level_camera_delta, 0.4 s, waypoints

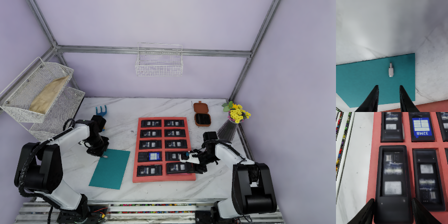R 130 794 317, -62 78 -3, -4 1 100, 55. L -327 802 386, 0 100 -1, 26 1 96, 31. Camera 862, 3 76 65, 100 -3 0

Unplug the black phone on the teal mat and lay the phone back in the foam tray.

R500506500500500500486 L501500500500500500501
